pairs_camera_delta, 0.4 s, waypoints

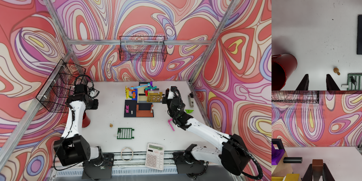R 228 5 787, 0 -72 69, 100 0 1, 14. L -297 112 801, 3 27 96, 100 -4 -2, 27. Camera 890, 1 -64 -77

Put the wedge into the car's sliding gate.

R: position x=+0 y=+4 z=+6 rotation rx=-0.9 ry=-0.9 rz=-0.8 grip=-14 | L: position x=+0 y=+0 z=+0 rotation rx=+0.0 ry=+0.0 rz=-0.1 grip=+1
